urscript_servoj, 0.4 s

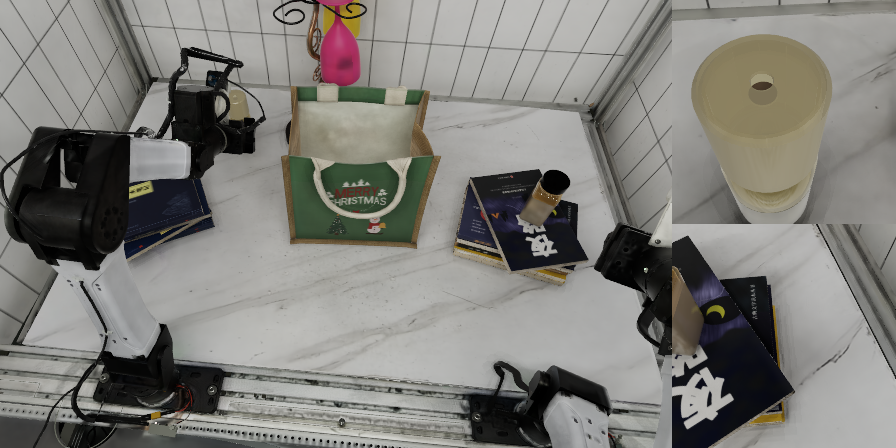R joints -21 34 53 -59 -1 -1, 187 -373 241, 72 -26 -65, -33 -94 0, 60. L joints -3 105 57 16 -1 -1, 501 278 102, 85 -4 -52, -4 -100 0, 86. Camera -137 5 742, 54 5 -84, 9 -100 1
servoj([-0.3648, 0.5936, 0.9334, -1.0299, -0.0123, -0.0124]) # right
rq_move(90) # right
servoj([-0.0516, 1.8242, 0.9933, 0.2820, -0.0159, -0.0090]) # left
rq_move(18) # left

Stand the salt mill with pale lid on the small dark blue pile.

rq_move(89) # right
servoj([-0.0276, 1.9564, 1.1271, 0.3364, 0.0070, 0.0107]) # left
rq_move(17) # left
